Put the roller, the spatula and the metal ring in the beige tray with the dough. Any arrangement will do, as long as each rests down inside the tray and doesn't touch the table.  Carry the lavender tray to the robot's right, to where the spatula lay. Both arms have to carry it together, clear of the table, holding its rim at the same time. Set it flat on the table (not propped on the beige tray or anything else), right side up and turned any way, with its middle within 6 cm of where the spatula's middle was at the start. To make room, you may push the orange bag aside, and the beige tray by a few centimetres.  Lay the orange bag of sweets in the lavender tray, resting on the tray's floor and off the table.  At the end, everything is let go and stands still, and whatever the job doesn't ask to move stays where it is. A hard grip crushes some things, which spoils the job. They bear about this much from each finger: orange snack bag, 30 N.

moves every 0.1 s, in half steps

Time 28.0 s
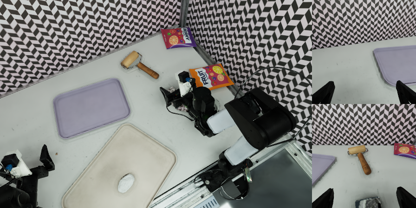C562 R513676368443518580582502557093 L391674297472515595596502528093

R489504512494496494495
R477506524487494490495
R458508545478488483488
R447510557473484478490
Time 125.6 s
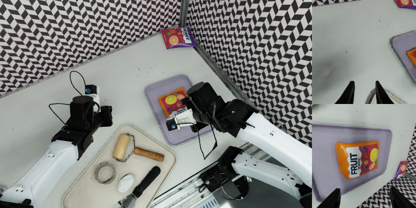C562 R526671332470582549463443573073 L451676338515565574598479498032

R538524462479504481500
R531524469482502483500
R525518475487502486500
R522514478488502489500
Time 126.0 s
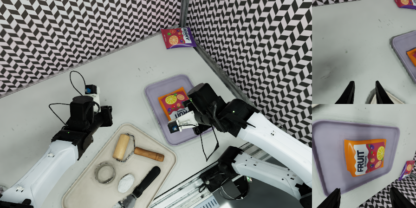C562 R528672330474585546462447576073 L451676338515565574598479498032

R518512480490502490500
R514508487493502492500
R508504493496500495500
R504500497
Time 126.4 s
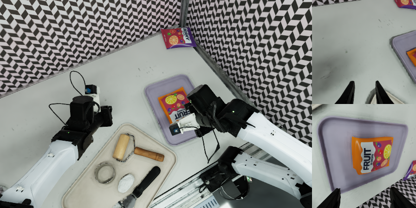C562 R531674328478588543461452578073 L451676338515565574598479498032

hold
hold
hold
hold
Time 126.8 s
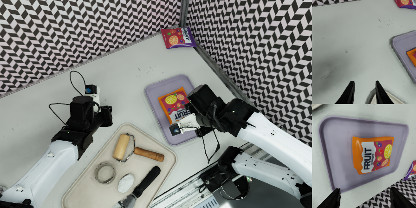C562 R531674328478588542460452578073 L451676338515565574598479498032

hold
hold
hold
hold
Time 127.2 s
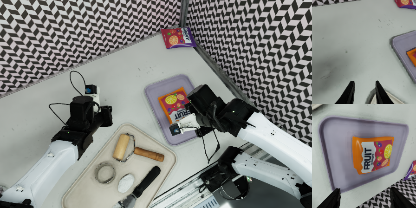C562 R531674328478588542460452578073 L451676338515565574598479498032

hold
hold
hold
hold
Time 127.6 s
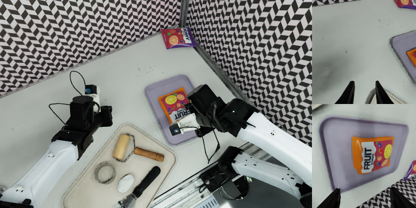C562 R531674328478588542460452578073 L451676338515565574598479498032

hold
hold
hold
hold
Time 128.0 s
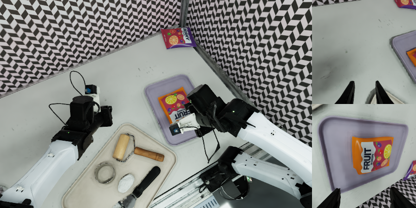C562 R531674328478588542460452578073 L451676338515565574598479498032

done
